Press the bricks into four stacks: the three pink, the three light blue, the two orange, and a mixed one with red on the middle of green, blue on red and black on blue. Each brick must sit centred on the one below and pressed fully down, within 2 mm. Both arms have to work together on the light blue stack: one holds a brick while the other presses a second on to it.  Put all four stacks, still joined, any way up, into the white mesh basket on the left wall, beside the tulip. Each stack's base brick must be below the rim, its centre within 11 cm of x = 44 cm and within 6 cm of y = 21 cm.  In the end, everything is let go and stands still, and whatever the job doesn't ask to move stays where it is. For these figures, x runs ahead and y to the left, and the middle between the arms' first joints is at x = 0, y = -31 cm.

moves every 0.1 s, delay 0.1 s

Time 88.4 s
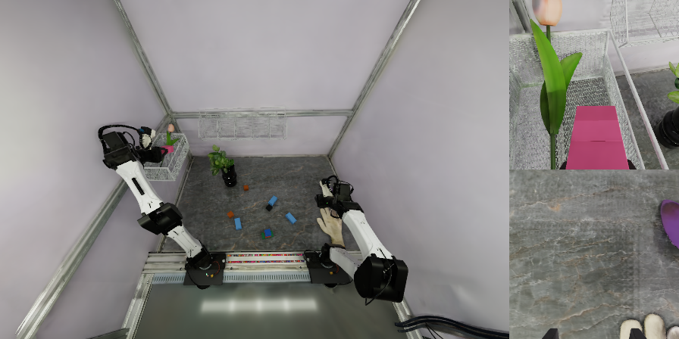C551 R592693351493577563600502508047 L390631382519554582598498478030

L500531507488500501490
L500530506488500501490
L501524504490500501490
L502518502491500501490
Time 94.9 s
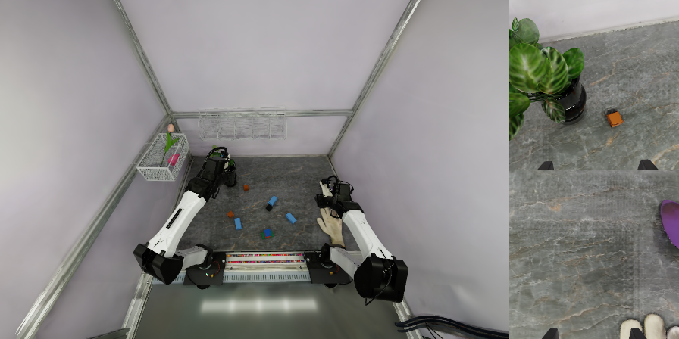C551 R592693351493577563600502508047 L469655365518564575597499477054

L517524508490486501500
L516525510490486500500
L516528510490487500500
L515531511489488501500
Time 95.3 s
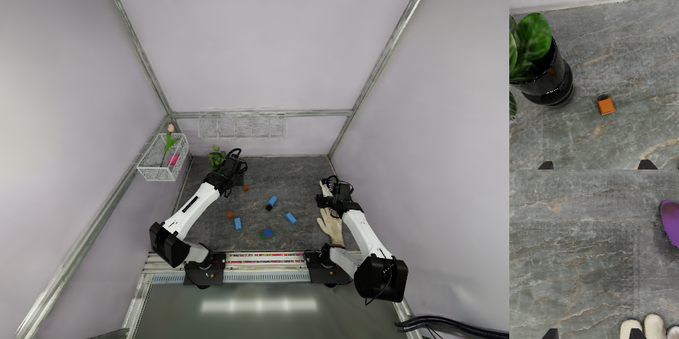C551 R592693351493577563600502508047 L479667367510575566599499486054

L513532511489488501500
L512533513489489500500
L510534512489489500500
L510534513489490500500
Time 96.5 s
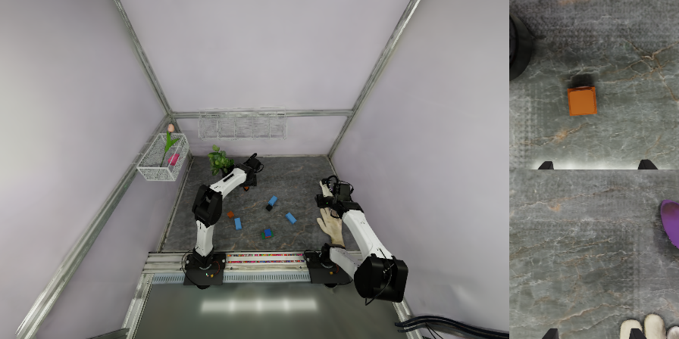C551 R592693351493577563600502508047 L490705381499594535600499507054

L491521508491494499500
L493517505492496499500
L492514504494496500500
L492512503495497500500
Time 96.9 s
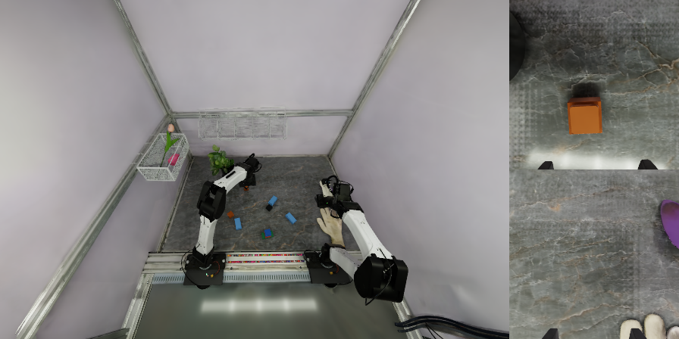C551 R592693351493577563600502508047 L489711384499596529599498511054

L491511503495497501500
L491511504496497501500
L491511505496497501500
L491511504496497501500
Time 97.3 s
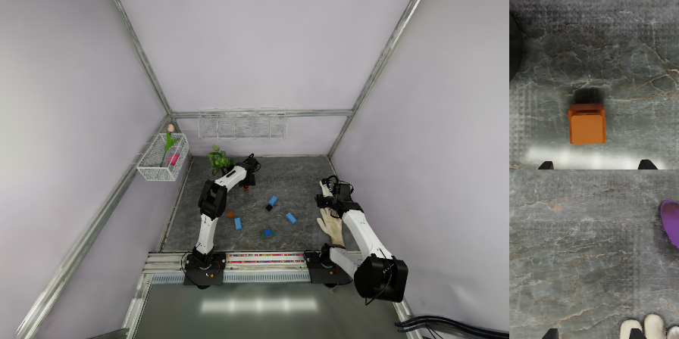C551 R592693351493577563600502508047 L488713385499596527599498512054

L493509504497498501500
L494506502497498501500
L494504502
L495503502
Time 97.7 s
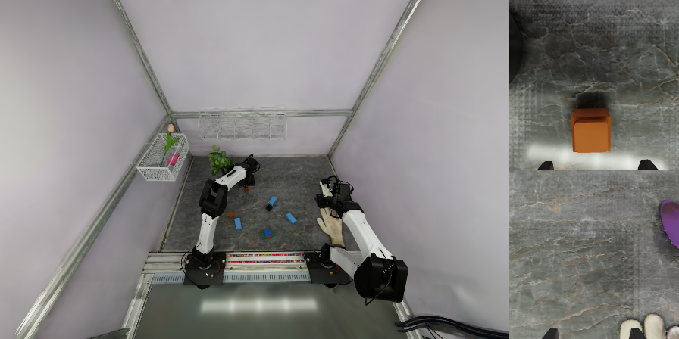C551 R592693351493577563600502508047 L487715385499597526599498513054

L494503501
L494504501
L494504499
L496503498
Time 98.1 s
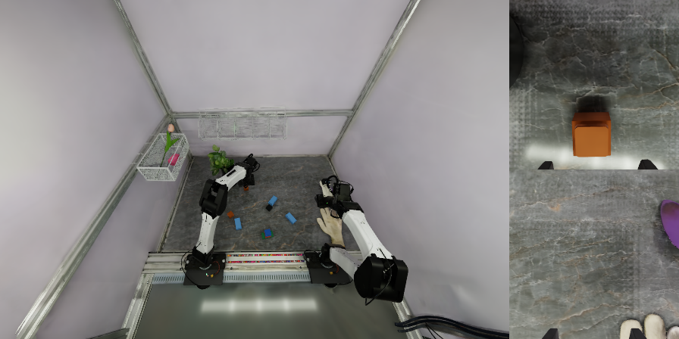C551 R592693351493577563600502508047 L486716386498597525599498514054

L498501498
hold
hold
hold
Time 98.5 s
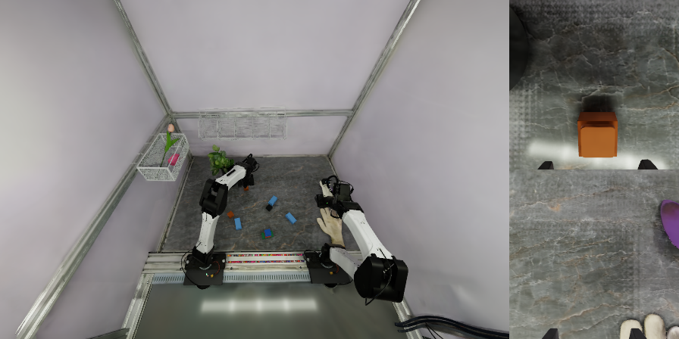C551 R592693351493577563600502508047 L486716386498597524599499514054

hold
L500509501
L501516502
L501516502
L500519502
L499518500
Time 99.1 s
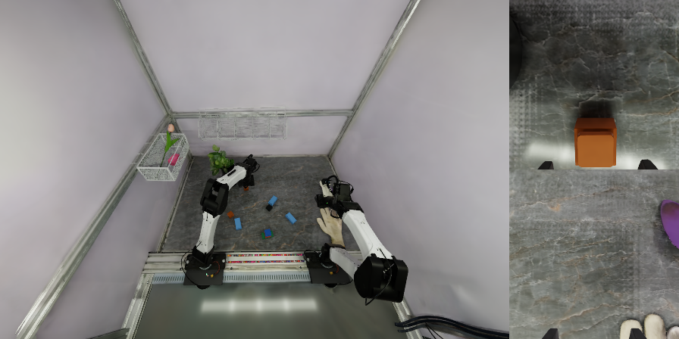C551 R592693351493577563600502508047 L486719387498597524599499514054

L499518500
L498517500
L499514500
L499513500
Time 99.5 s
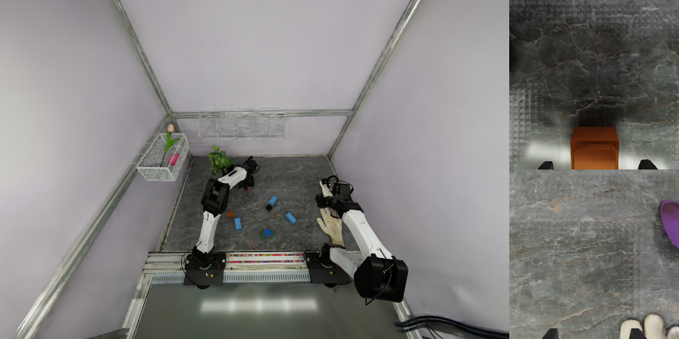C551 R592693351493577563600502508047 L486722387498597524599499514054

L499513500
L498515499
L498515499
L498512498
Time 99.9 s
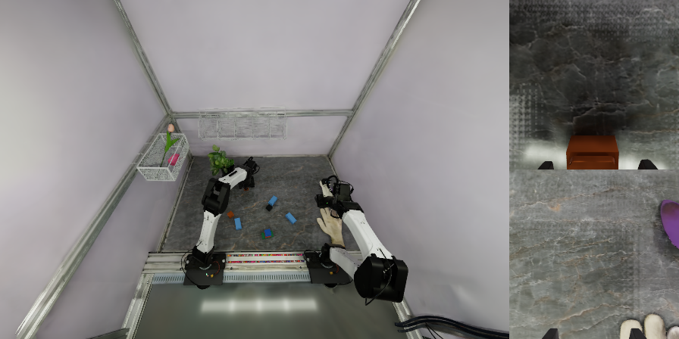C551 R592693351493577563600502508047 L486724387498597525599499514054

L498509499
L498507498
L498506498
L498506497
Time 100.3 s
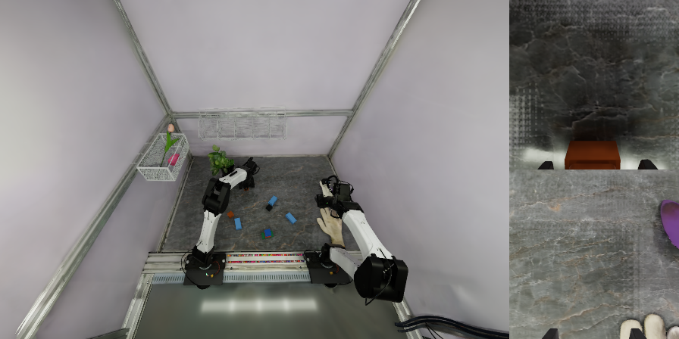C551 R592693351493577563600502508047 L486725388498597525599499514054

L498506497
L498505497
L499502499
hold
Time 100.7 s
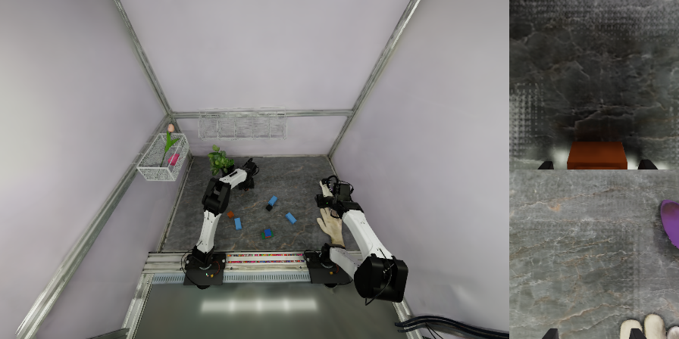C551 R592693351493577563600502508047 L486726387497597524599499514054

hold
L500499500500499499463
L500499500500499499463
L500500500500500500481
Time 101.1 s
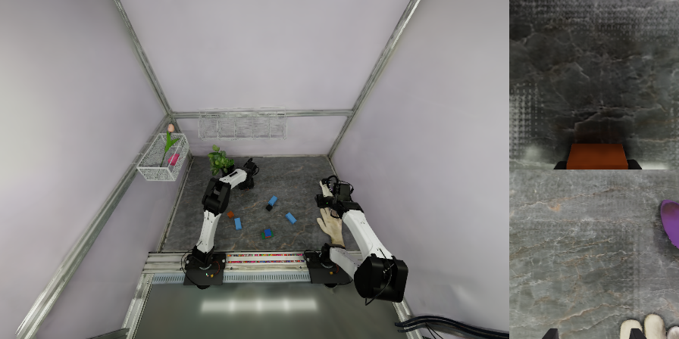C551 R592693351493577563600502508047 L486727387498597524599499515031

L500499500500500500488
L500499500500500500488
L500500500500500500488
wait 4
L499488498500502500490
L499477496500503500490
L496470488500511499490
L494463480501519499490
L492463473502525499490
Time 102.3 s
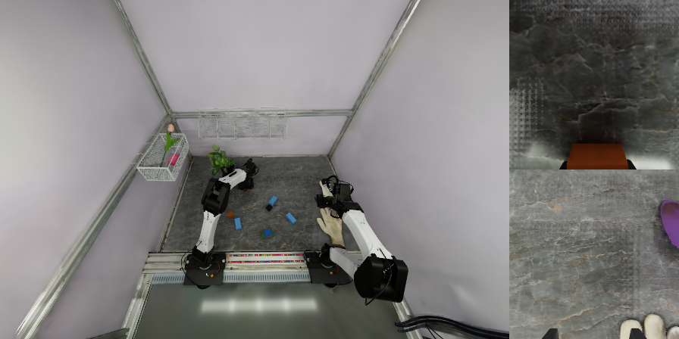C551 R592693351493577563600502508047 L485725384498598522599499510031

L493467471503528498490
L494477470503529498490
L495484470503530498490
L495486471504530498490
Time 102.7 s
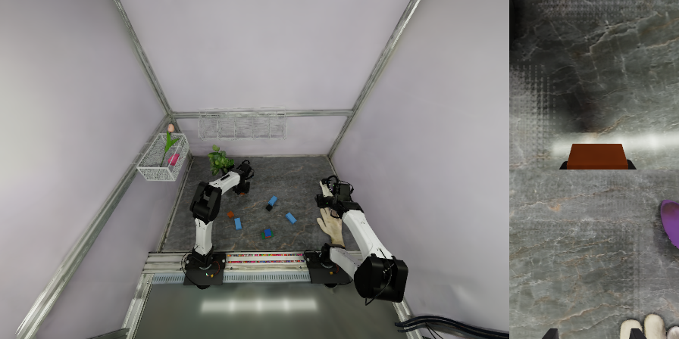C551 R592693351493577563600502508047 L480719373505598520599498487031

L496485473505531497490
L496484474505531497490
L496484475505531496490
L496485473505531497490
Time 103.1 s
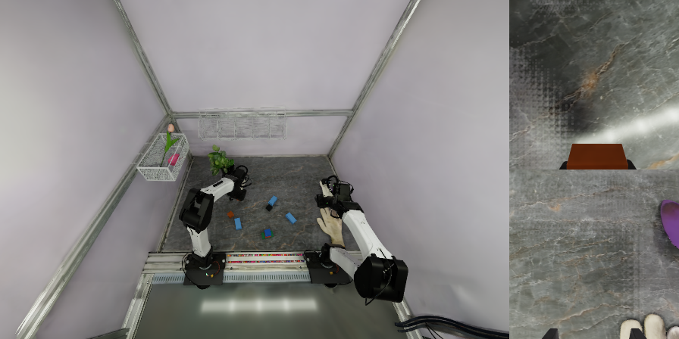C551 R592693351493577563600502508047 L475717360511598516590497457031

L496487471505531497490
L496487470504531497490
L496488470504531496490
L495488469503528497490
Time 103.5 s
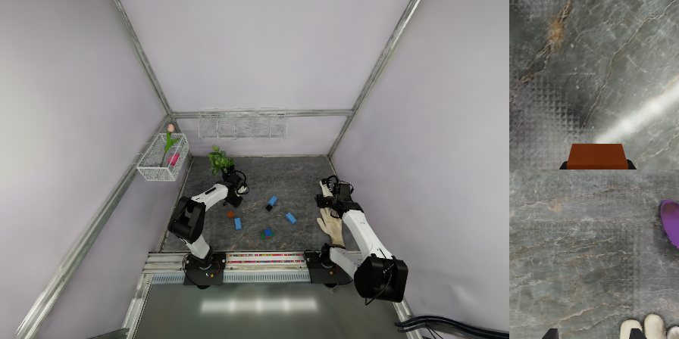C551 R592693351493577563600502508047 L472716350517598513576495435031

L495490468503524497490
L498491474502518498490
L496496481502512498490
L494500487501508498490
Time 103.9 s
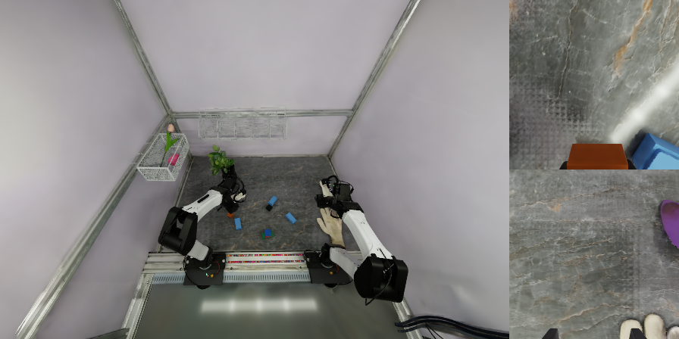C551 R592693351493577563600502508047 L469715342521597512564496423031

L493502489501505499490
L495500493503504498490
L498498496504503498490
L499498499504503498490
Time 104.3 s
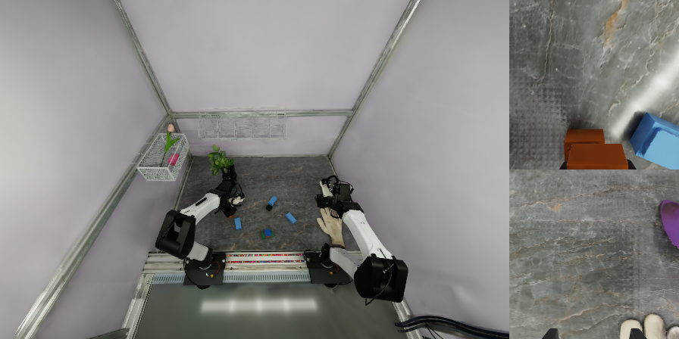C551 R592693351493577563600502508047 L466717338520598509561495421031

L499498500504502498490
L499499500504502498490
L499498500504502498490
L500496501504502498490
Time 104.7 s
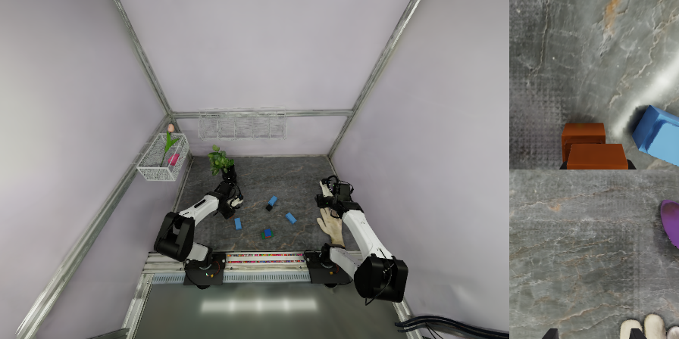C551 R592693351493577563600502508047 L464719336520598510561495421031

L502495502504502498490
L502495502503502498490
L503495502503502498490
L503494502503502498490
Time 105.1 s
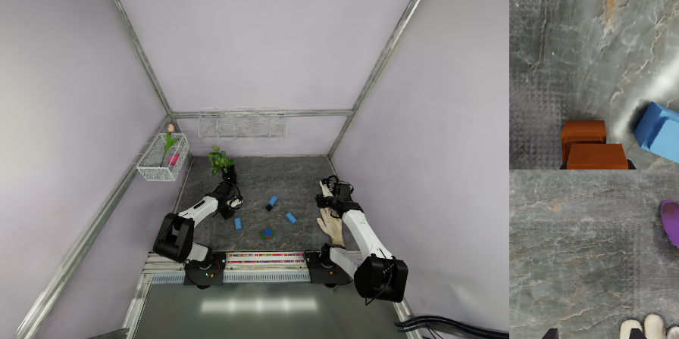C551 R592693351493577563600502508047 L463719336520597510561496421031

L503494502503502498490
L503494502503502498490
L503494502503502498490
L503495502502501498490
L502497501
hold
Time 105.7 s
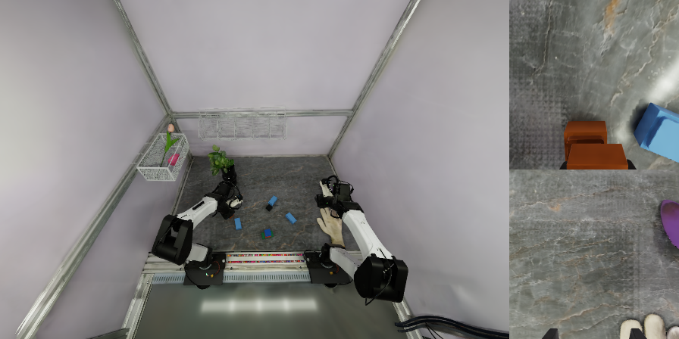C551 R592693351493577563600502508047 L464718336522597512560497420031

hold
hold
L499501502
L498502503
L497503504
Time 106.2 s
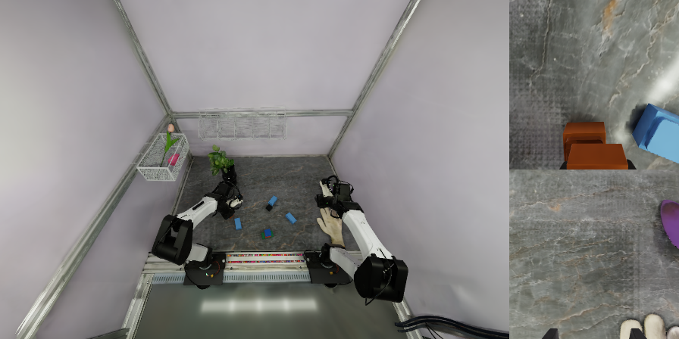C551 R592693351493577563600502508047 L464718337522597512560496420031

L497505504
L498506503
L498507502
L498508500
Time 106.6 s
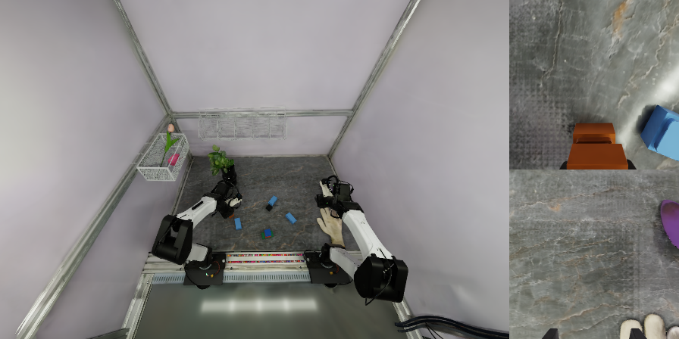C551 R592693351493577563600502508047 L463718338523596514560498420031

L498509499
L499510499
L500510498
L500509498
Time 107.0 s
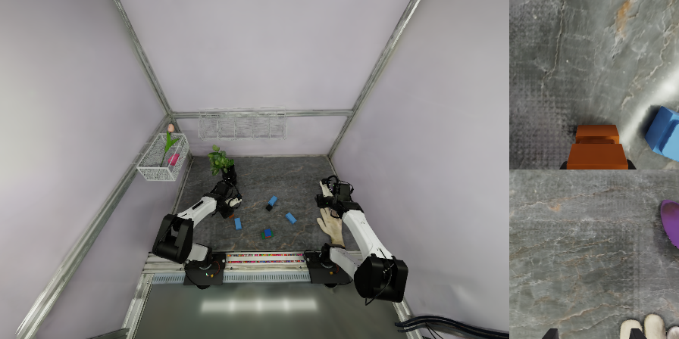C551 R592693351493577563600502508047 L463719338523596514560498420031

L500507498
L500506499
L500506498
L500506498
